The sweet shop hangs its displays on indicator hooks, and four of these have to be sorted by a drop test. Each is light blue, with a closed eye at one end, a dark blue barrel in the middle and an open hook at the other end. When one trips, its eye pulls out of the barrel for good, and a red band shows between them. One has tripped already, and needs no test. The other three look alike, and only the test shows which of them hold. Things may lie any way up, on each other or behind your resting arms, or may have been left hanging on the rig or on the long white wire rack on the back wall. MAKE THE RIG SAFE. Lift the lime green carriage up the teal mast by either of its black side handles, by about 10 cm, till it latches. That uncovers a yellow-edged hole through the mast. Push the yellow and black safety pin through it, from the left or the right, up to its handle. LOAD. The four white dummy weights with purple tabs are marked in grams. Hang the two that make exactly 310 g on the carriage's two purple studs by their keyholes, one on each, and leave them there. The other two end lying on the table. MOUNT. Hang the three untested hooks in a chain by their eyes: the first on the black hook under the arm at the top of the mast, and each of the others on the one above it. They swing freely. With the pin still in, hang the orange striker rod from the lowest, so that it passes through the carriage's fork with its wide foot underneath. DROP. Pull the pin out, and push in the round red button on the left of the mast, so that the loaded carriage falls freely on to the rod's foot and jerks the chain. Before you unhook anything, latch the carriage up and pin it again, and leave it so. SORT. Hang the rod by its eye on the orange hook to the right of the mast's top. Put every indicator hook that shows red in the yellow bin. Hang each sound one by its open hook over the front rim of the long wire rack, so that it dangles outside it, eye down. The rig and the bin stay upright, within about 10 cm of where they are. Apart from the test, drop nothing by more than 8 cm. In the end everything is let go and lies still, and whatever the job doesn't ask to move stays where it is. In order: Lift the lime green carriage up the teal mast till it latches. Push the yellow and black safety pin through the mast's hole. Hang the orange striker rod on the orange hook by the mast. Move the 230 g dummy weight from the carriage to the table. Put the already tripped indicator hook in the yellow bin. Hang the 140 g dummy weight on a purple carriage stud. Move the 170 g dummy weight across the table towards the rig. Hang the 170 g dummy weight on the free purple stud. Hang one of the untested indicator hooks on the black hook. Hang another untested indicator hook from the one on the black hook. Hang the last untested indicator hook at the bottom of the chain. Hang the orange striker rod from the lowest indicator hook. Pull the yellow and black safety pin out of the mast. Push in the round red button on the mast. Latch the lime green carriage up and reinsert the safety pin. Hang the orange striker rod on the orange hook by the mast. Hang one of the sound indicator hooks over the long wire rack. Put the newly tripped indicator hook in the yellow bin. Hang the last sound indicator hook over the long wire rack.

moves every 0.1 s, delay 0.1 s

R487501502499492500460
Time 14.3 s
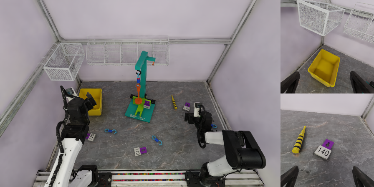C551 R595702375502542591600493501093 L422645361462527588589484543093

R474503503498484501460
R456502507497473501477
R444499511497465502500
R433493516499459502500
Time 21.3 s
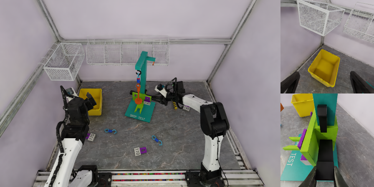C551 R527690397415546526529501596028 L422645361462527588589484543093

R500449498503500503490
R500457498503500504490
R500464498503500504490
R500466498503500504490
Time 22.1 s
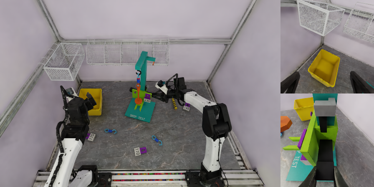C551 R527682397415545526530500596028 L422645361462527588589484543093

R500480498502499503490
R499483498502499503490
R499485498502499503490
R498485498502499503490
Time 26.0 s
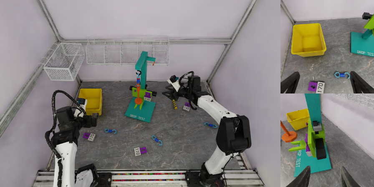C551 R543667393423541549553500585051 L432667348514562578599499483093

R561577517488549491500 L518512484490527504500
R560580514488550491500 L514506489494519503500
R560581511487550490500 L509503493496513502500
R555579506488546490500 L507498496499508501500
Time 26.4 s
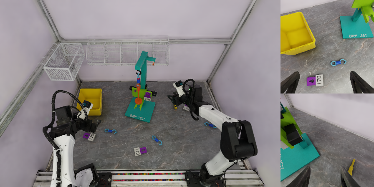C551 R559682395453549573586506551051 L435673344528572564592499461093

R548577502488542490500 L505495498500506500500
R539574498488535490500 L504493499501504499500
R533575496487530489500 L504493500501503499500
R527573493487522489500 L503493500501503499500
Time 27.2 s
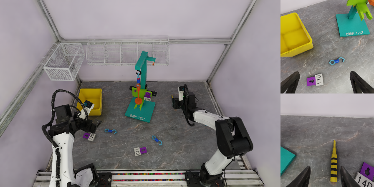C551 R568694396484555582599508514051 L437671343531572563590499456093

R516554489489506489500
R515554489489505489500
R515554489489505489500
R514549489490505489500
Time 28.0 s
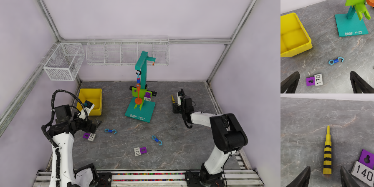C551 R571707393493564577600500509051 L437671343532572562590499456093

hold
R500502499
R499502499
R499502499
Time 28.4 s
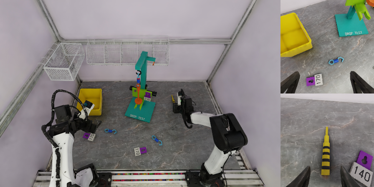C551 R572707393494563577600499509051 L437671343532572562590499456093

hold
hold
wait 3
R499508503499501501492
R499514506499501501492
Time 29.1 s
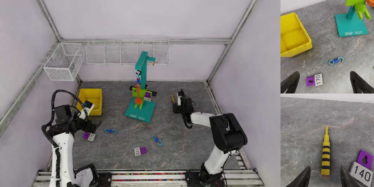C551 R572707393494564577600499509048 L437671343532572562590499456093

R499515507
R500510508
R500502510503501502500
R500500511504502502500
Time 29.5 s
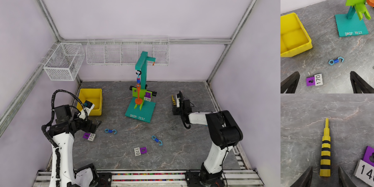C551 R572714393495566575600498509044 L437671343532572562590499456093

R500499510503501502500
R501499509503501502500
R501498510503502502500
R500499510503501502500
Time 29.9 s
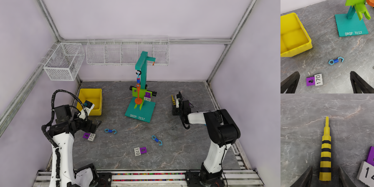C551 R572717394494566575600498509044 L437671343532572562590499456093

R500500509503501502500
R501497509503501502500
R500493509503501502500
R499492508503501502500
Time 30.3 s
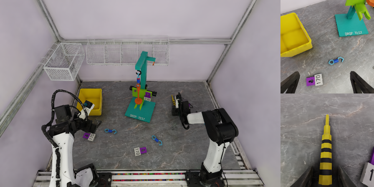C551 R572719394495566575600498509044 L437671343532572562590499456093

R499493508503501502500
R500492508503501502500
R500493507502501502500
R500493507
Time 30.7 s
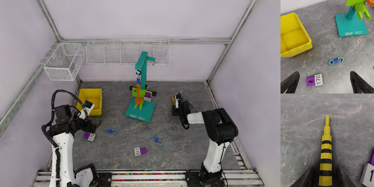C551 R572718395494565575600499508044 L437671343532572562590499456093

R500494506
R501497503
hold
R502501499
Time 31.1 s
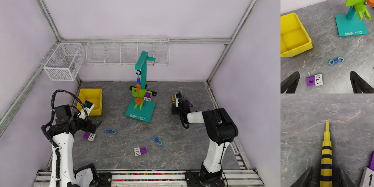C551 R571717396494564577600500508044 L437671343532572562590499456093

hold
hold
hold
hold
R500501499500500499465
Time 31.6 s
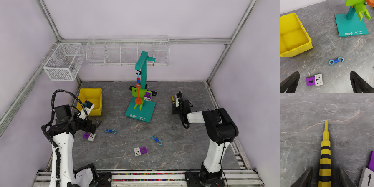C551 R572717396494564577600500507044 L437671343532572562590499456093

R500501499500500499465
R500501499500500499481
R499501499500500500492
R499501499500500500492
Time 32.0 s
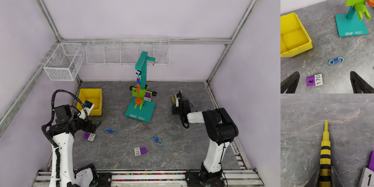C551 R572717396494564577600500507017 L437671343531572562590499456093

R499501499500499500492
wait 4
R499490496499499498490
R499480492499498497490
R496463492506493492490
R495447493514489488490
R489446497523482481490
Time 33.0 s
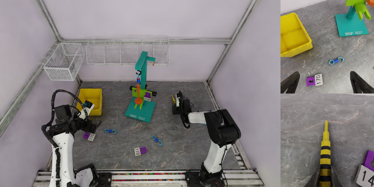C551 R572711394494563578599495511017 L437671343531572562590499456093

R483450500529477475490
R479460501531474471490
R477463500532473470490
R474461500533473471490
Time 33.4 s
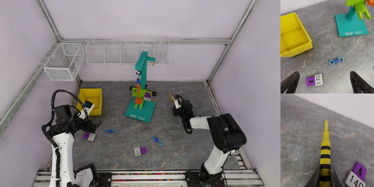C551 R569705392490550586591471528017 L437671343531572562590499456093

R472463500533472471490
R471469499532472471490
R471474497531472471490
R470477496530472471490
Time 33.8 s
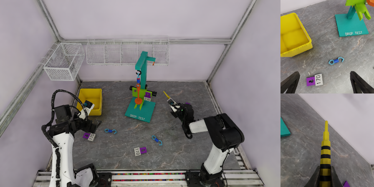C551 R562699392475531592566436540017 L437671343531572562590499456093

R470477495531472471490
R470479495530472471490
R470482494529471472490
R474485495527473474490
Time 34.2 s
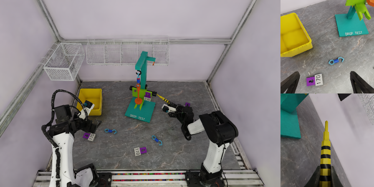C551 R554697391458520588538415537017 L437671343531572562590499456093

R478486498526475476490
R479485502522480480490
R480485504519484484490
R479486506513490491490
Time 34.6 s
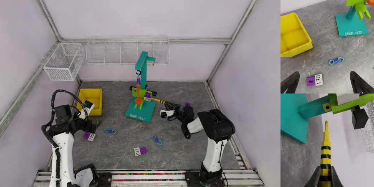C551 R548696390443515580510404526017 L437671343531572562590499456093

R479491507507494496490
R484494505504497499490
R488495503
R494496502
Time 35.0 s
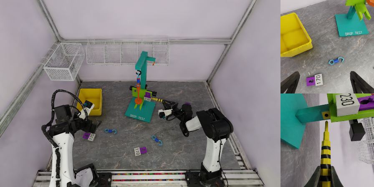C551 R543694391438513578504402519017 L437671343531572562590499456093

R497495503
R497495503
R497495503
R497496503
R497497502
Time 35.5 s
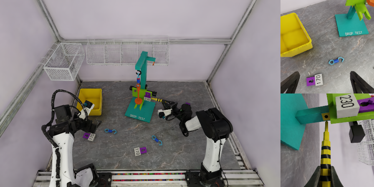C551 R543694392438512578504402518017 L437671343531572562590499456093

R498499500
hold
hold
hold
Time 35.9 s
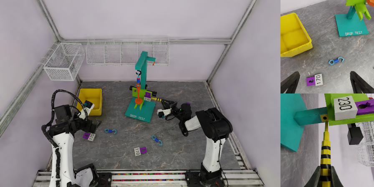C551 R542693392438511577504402517017 L437671343531572562590499456093

hold
R498502499
R496503499500501500490
R495503498
R495503499500502501490
R496501501
R496500502
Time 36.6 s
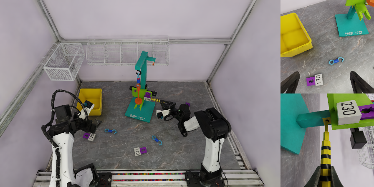C551 R540695391438512577503402518017 L437671343531572562590499456093

R496498503
R495495504
R493494505
R489494506
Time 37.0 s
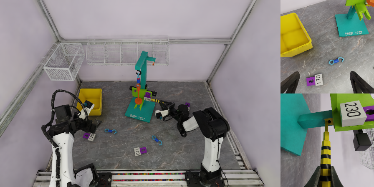C551 R539696391439513578503402519017 L437671343531572562590499456093

R484494506
R479494506
R475494505
R472493504501497502490
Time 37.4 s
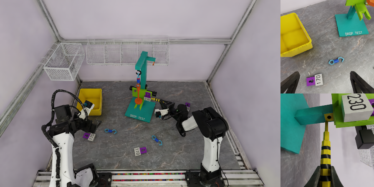C551 R540696394444513581503402518018 L437671343531572562590499456093

R469492502501495502490
R468492498501494502490
R477499494499494502490
R479502494498493502490
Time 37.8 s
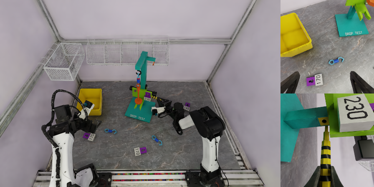C551 R535694397445511583504401515018 L437671343531572562590499456093

R479502494498493502490
R482502493498493502490
R485502491498493502490
R486502491498493502490
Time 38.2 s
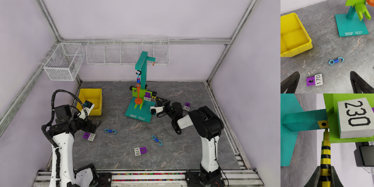C551 R533694398445510583504401515018 L437671343531572562590499456093

R486502491498493502490
R486502491498493502490
R486502491498493501490
R487502491499493501490
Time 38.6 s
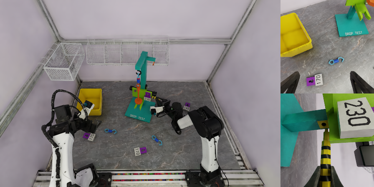C551 R533694398444511582505401516018 L437671343531572562590499456093

R487502492499494500490
R488501492499494500490
R488501492499494500490
R489501492499494500490
R489501492499494500490
R490501492500494500490
R490501492500494500490
R490501492500494499490
R490501492500494499490
R490501492500494500490
R490501492500494500490
R490501492500494499490
R490501492500494499490
R490501492500494499490
R498500492500495500490
R506500491500496500490
R512500490500497500490
R518500489
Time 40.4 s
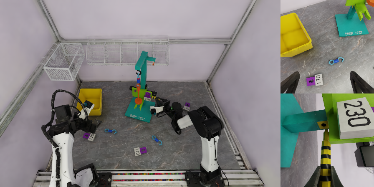C551 R533694397444510582506401516018 L437671343531572562590499456093

R524500489
R528499490500499499490
R530497493
R533496495
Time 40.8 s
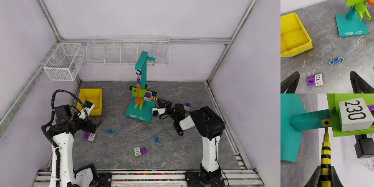C551 R536695395441511580506402518017 L437671343531572562590499456093

R534494497502504499490
R535494498502505499490
R533492501503506499490
R527488506504507499490
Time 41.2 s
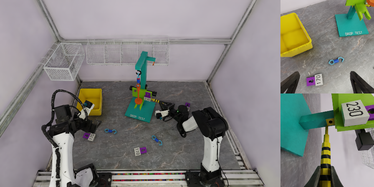C551 R538698389435514575504402522017 L437671343531572562590499456093

R527485512505510499490
R524484513506511499490
R524484513506511499490
R522484512505510499490
R519484511505509499490
R518484510505509499490
R518484510505509499490
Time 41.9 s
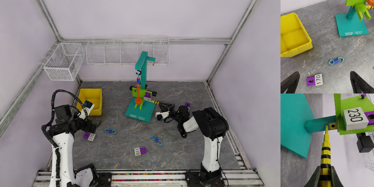C551 R538698389434514574504403522017 L437671343531572562590499456093

R518485510506509499490
R518484510506509499490
R519484511506509499490
R518484511506509499490
R518484510506509499490
R518485510505509499490
R518487511504509500490
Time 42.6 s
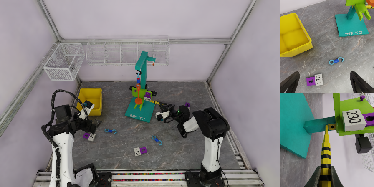C551 R538696388433513573503402520017 L437671343531572562590499456093

R518493512503510500490
R517499512501509500490
R514502510500508500490
R513502509500507500490
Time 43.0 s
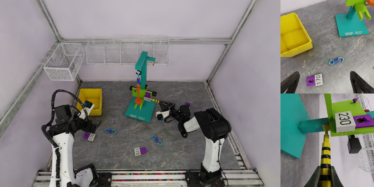C551 R538693388434510574504401517017 L437671343531572562590499456093

R511503508499506500490
R507504505499504500490
R502504502
R500504500
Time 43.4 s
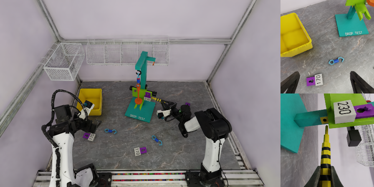C551 R541693391438510578504401516017 L437671343531572562590499456093

R499504500
R499504499
R498504499
R499504499
R499504499
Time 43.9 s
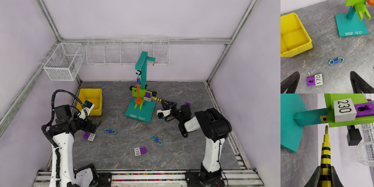C551 R542693391439510578504401516017 L437671343531572562590499456093

R499503499
hold
hold
hold
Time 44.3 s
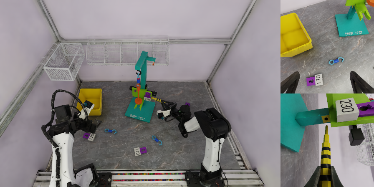C551 R542694391439510578505401517017 L437671343531572562590499456093

R502501500500495500490
R505502499500490501490
R505501500500489501490
R499498500501491501490
R489495499501493500490
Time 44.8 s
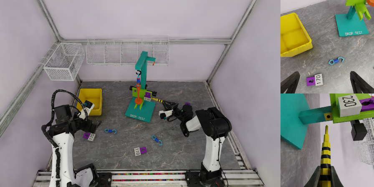C551 R545696391435511575504402518017 L437671343531572562590499456093

R486496499501494500490
R489497500501496500490
R490499500500497500490
R492500499
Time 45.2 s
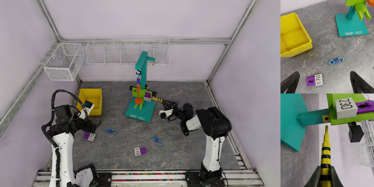C551 R543695391433510573505402517017 L437671343531572562590499456093

R493499499
R494499500
R494499500
R495499500
R497501499
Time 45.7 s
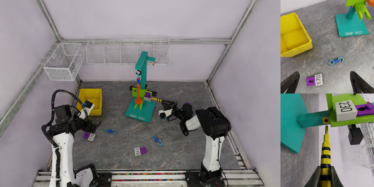C551 R542694391432509573505401516017 L437671343531572562590499456093

R498502499
hold
hold
hold
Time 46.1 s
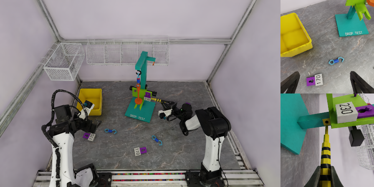C551 R542695391432510572504402518017 L437671343531572562590499456093

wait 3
R497498500501499500490
R494498500501497500490
R493498500
R493500501
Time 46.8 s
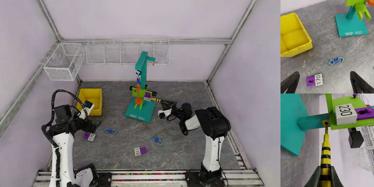C551 R540693391430509571504401517017 L437671343531572562590499456093

R493503501
R493504502
R492503503
R488503504
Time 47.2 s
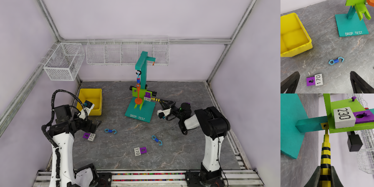C551 R539693391430509570504401516017 L437671343531572562590499456093

R483503505
R478503506
R475501506
R485499504
R490500503
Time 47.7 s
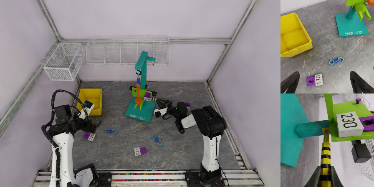C551 R533694394430510570503402517017 L437671343531572562590499456093

R490500503500501501490
R490500503
R490500502
R492500502
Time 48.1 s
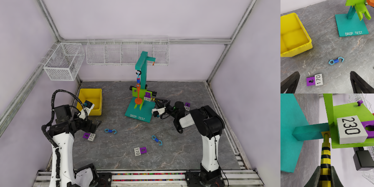C551 R530694394430510570504402517017 L437671343531572562590499456093

R495500501
R496499501
R496500501
R496500501
R496500501
R496499501
R495499500
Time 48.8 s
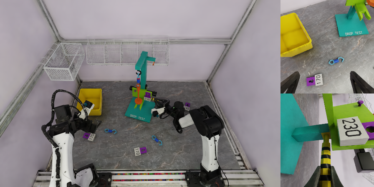C551 R530694395430510571504402518017 L437671343531572562590499456093

R495499500
R495499501
R496499501
R496499501
R496499501
R495499500
R496499501500499500527 L500502500
R496499501500499500527 L500504500
R504497494501500501520 L500504500
R519498487 L500504500
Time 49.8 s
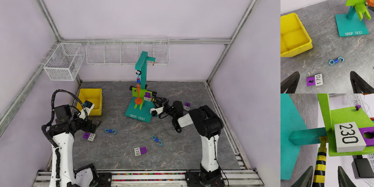C551 R527693395429508569504401516043 L437671343531572562590499456093

R528497481495504506500 L500504500
R532488478492505511500 L500505500
R525469480488509521500 L500504499
R517459481483511528500 L500502500
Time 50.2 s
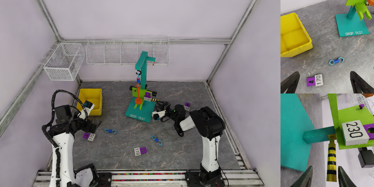C551 R531696388430512570509404526043 L437672343531572562590499456093

R504453480479513533500
R495454478476515535500
R487455476473515535500
R485459478471516534500
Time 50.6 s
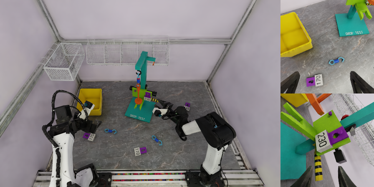C551 R527680380434504575543420542043 L437672343531572562590499456093

R484461481471517533500
R483462485471517532500
R480459490472516532500
R480455494474516533500
